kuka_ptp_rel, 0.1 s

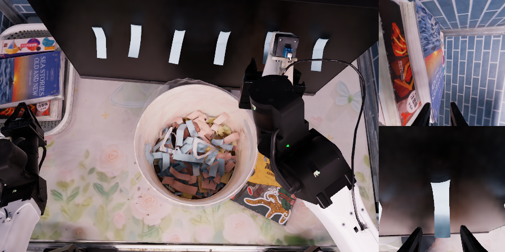R joints 33 92 107 -46 34 18, 412 -142 398, 90 -7 -43, -7 -100 0, 47. L joints 18 77 30 30 1 -87, 386 424 177, 92 27 -28, 28 3 96, 23. Camera 154 -1 938, 25 1 -97, 1 -100 0

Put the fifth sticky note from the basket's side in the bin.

R: PTP_REL {A1 -0.19, A2 0.71, A3 1.09, A4 0.09, A5 -0.02, A6 -0.19}
R: GRIP(45.9)
L: GRIP(24.1)
